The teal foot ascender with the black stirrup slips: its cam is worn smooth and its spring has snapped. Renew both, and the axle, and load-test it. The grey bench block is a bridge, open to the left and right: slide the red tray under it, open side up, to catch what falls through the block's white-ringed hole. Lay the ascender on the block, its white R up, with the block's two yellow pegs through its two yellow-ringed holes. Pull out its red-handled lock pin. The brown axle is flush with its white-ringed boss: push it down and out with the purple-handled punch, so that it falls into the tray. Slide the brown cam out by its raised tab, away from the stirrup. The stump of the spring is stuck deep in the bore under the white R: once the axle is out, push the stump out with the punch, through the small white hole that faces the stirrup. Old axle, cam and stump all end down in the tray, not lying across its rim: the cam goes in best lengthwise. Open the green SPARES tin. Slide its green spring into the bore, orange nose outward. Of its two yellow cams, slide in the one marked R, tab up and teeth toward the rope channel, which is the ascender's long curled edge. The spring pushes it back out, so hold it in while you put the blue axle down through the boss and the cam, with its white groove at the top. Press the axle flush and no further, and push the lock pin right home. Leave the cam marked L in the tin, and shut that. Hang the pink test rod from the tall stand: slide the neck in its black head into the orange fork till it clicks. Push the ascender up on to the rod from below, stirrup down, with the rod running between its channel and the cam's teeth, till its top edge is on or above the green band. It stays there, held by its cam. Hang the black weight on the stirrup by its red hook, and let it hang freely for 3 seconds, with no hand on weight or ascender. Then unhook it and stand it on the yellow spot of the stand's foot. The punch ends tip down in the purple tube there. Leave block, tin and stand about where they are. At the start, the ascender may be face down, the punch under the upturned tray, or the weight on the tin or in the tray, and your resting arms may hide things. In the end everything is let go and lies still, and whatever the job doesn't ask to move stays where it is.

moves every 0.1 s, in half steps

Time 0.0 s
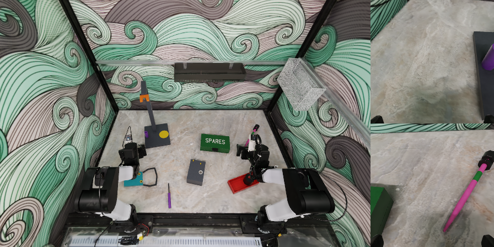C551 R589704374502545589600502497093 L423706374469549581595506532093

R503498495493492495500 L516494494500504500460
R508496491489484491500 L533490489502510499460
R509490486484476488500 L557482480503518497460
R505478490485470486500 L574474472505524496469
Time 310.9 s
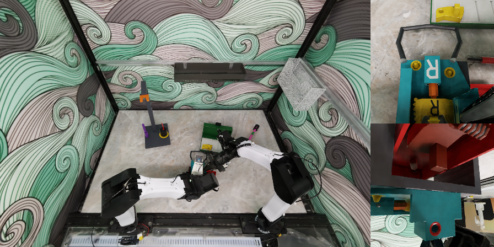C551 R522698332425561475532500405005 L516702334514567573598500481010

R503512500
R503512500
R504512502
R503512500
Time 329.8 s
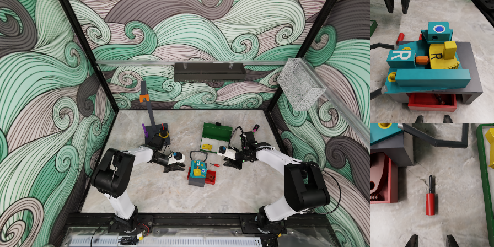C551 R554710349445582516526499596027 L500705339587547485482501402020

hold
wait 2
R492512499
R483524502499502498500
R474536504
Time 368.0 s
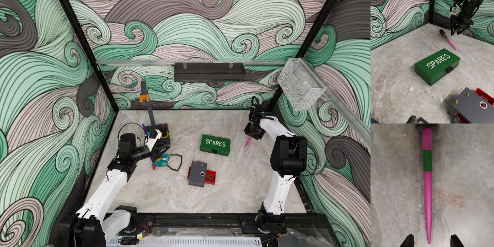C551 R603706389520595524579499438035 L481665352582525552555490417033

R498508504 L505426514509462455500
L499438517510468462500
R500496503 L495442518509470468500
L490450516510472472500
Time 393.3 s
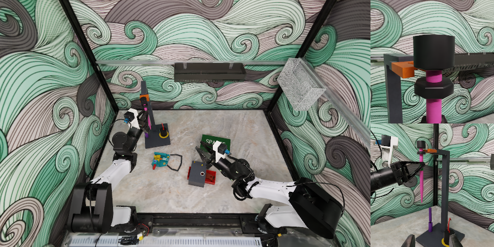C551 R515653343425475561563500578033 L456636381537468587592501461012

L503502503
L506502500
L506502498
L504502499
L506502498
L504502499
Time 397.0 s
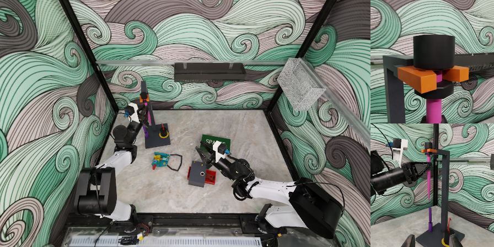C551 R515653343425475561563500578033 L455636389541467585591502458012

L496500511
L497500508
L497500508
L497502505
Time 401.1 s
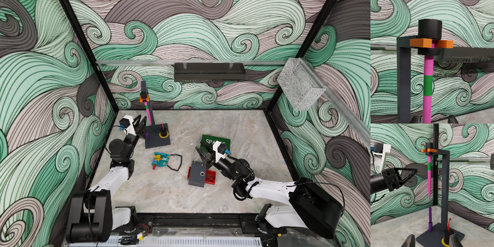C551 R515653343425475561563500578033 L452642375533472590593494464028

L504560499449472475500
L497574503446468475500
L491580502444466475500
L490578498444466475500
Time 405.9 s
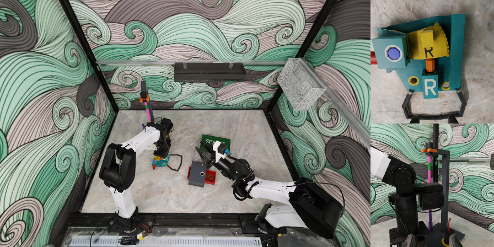C551 R515653343425475561563500578033 L472706358505600503526496596028

L496498493
hold
hold
hold
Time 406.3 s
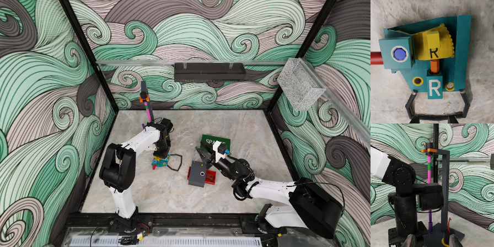C551 R515653343425475561563500578033 L472706357504600502526497597028

hold
L497508503499500493500
L494516505497498487500
L495514507498500486500
L501516510500502484500
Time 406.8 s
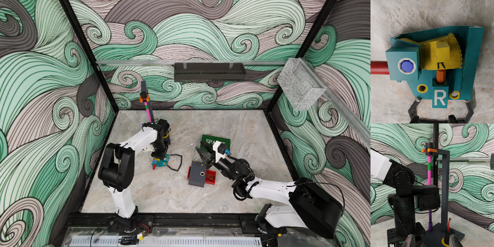C551 R515653343425475561563500578033 L469708357508600499523499597028

L509516511501504483500
L509520511501504483500
L508520512500504484500
L508518512500504484500
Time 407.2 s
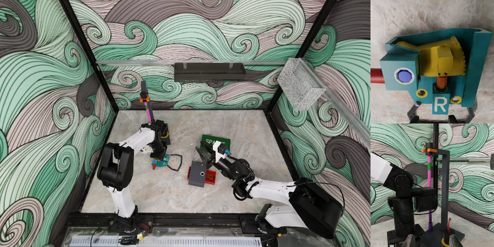C551 R515653343425475561563500578033 L468710357514599498522499597028

L506520510500504484500
L505520509500504484500
L508516509501504489500
L511510509502504493500
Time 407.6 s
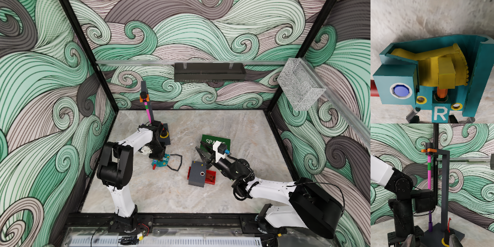C551 R515653343425475561563500578033 L468712357519598496522500598028

L512506508503504495500
L509506508502504496500
L509506508
L509504508
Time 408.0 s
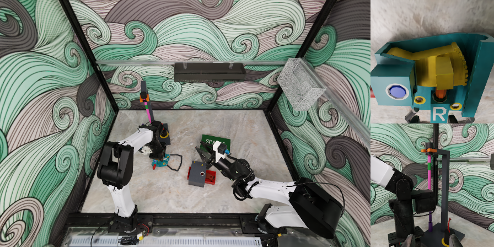C551 R515653343425475561563500578033 L468713357520598496522499598028

L508504506
L505500506
L504498505
L503498503
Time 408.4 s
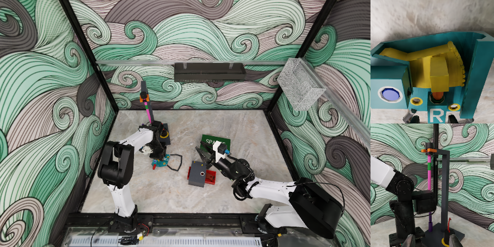C551 R515653343425475561563500578033 L469713358521598496523498597028

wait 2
L504504502
L508508501
L508514501
L511516498
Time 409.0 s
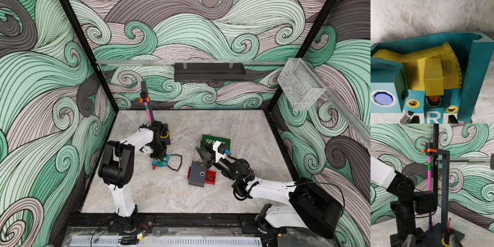C551 R515653343425475561563500578033 L469714359521598497523498597028

L512518495
L511520491498500501500
L509522489
L505518490
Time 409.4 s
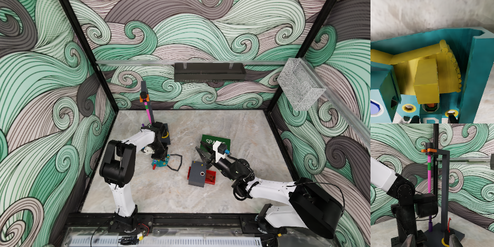C551 R515653343425475561563500578033 L471716359522598498525497597028

L503512492
L502508493
L502506493
L502506493498498501491
L502506493498498501491
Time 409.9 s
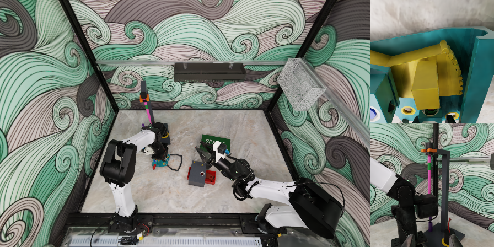C551 R515653343425475561563500578033 L471717359522598498525497597022

L501506492497498500484
L500504494498498501486
L499502496498500501487
L499502496498502501492
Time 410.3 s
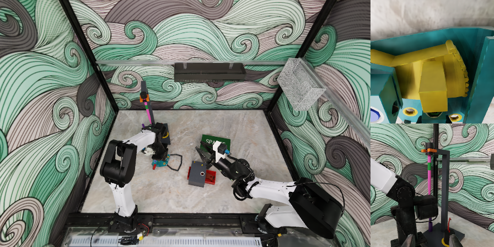C551 R515653343425475561563500578033 L471717358522598497523498597018

L499502496498502501492
L499502496498502501492
L499502496
L499502496
L499502496
L499502496
L499502496
hold
L500502497
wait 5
L500492497
L500482497
L499462496
L499442498
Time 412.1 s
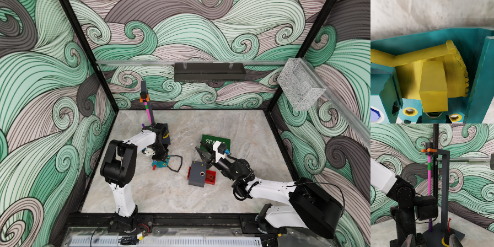C551 R515653343425475561563500578033 L471717356520598494525501597018

L495418507507500502490
L496398522515500502490
L491396532529506512490
L485396534538512520490
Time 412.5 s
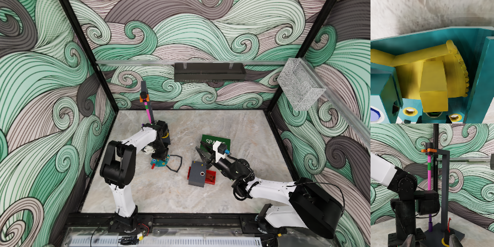C551 R515653343425475561563500578033 L471710355515599493529502596018

L478404535546516526490
L473412539549516529490
L470418545552516532490
L467424545553516533490
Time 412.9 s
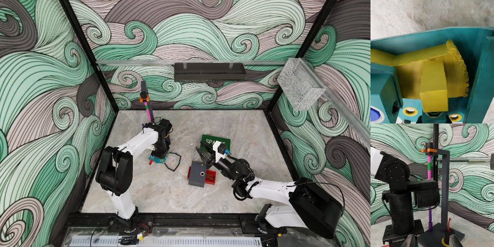C551 R515653343425475561563500578033 L470704356501600507541494591018

L466430546553516533490
L466430549556516533490
L465428554559516534490
L466424559560516532490
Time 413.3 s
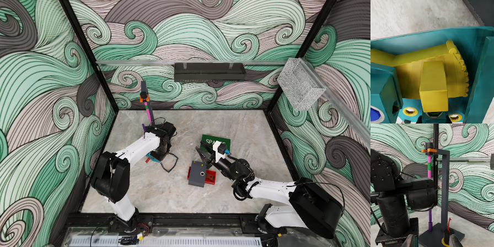C551 R515653343425475561563500578033 L467701356486597520554490584018

L467422563563516533490
L469418565566516533490
L469418565566516533490
L470412566567516531490
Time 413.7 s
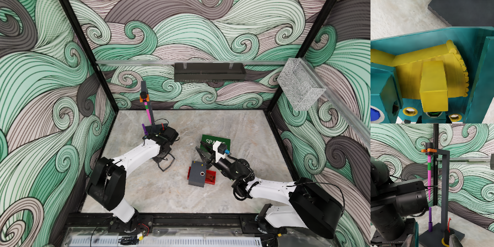C551 R515653343425475561563500578033 L464700357475589537567488573018

L470408569570516532490
L471406570570514532490
L474402571572514530490
L475398572575514530490
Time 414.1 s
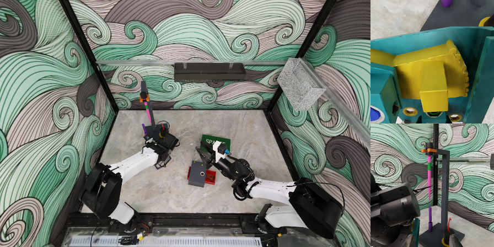C551 R515653343425475561563500578033 L460699359469578555579489561018

L476394569576514529490
L478388569578514528490
L477384571579512527490
L478378572581510525490
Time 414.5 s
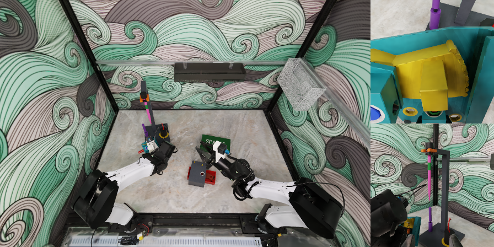C551 R515653343425475561563500578033 L457698362468562572589494545018

L479378567579510524490
L477378562579510524490
L476382558578510522490
L474382555577508521490
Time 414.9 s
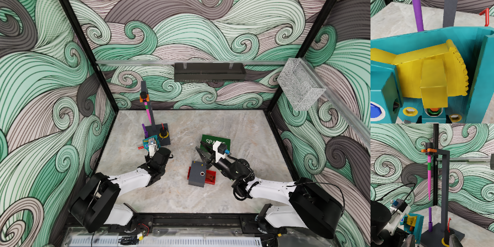C551 R515653343425475561563500578033 L456697365472542586595503530018

L475390556570504513490
L479394555563500506490
L484398551558500497490
L487402546554500492490
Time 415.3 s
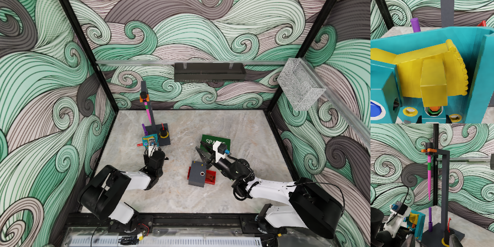C551 R515653343425475561563500578033 L453697369472528592596512526018

L490402540550500488490
L493406538545498485490
L492410536542496482490
L490412538542496482490
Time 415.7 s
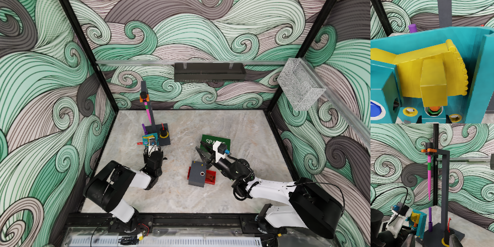C551 R515653343425475561563500578033 L453697371473525593596513524018

L491412535541494480490
L492412531540496481490
L494412527537496481490
L494412527537496481490
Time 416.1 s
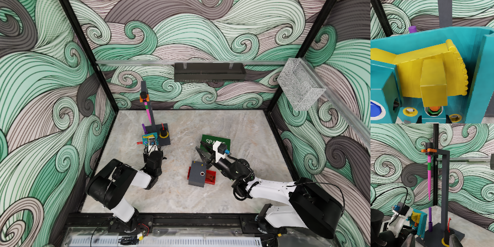C551 R515653343425475561563500578033 L453697372474524594596513524018

L494412527537494481490
L494412527537494481490
L495412525537494481490
L501414523537496481490
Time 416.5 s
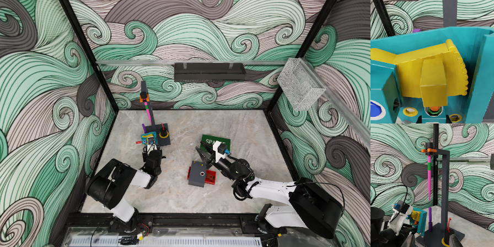C551 R515653343425475561563500578033 L451696373472522594596511526018

L506420519535498482490
L505434512529498485490
L501450507522498489490
L500466503515500492490
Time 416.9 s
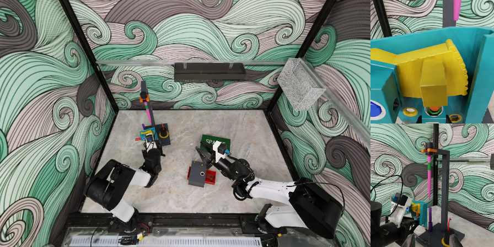C551 R515653343425475561563500578033 L452688375473513595596503527018

L498480501509498495490
L498492501
hold
hold
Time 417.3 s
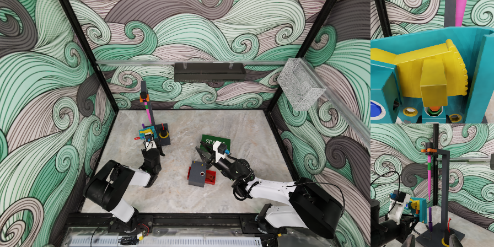C551 R515653343425475561563500578033 L452686375473510596596500528018

L500506500
L500506500
L500506500
L500506500
L500506500
L502506499
L502506499
L500506500
L498516507500502500490
L496526514501502502490
L491538524504502502490
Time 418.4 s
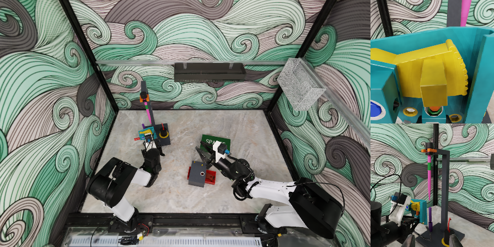C551 R515653343425475561563500578033 L451690376471511595596501529018

L495536528507504502490
L501514523510506499490
L504494526513508499490
L502488527510508499490
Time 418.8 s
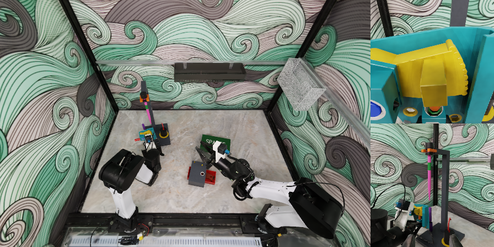C551 R515653343425475561563500578033 L449694380471510595596500530018

L500494524508508501490
L502496520504506502490
L505498517503508503490
L506496519501508504490
